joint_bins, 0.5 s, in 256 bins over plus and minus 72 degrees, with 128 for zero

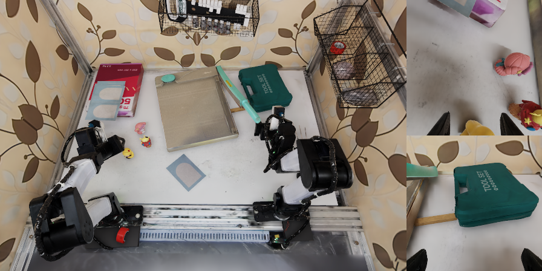R joints -1 87 10 58 -2 1, 348 -299 98, 95 3 -30, 1 -100 -4, 93. L joints 13 62 21 -10 16 -13, 276 319 77, 68 -14 -72, 21 -90 37, 46. Camera -185 -30 919, 50 0 -87, -3 -100 -2

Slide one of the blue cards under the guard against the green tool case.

128 128 128 128 128 128 255 142 151 123 169 144 98 127
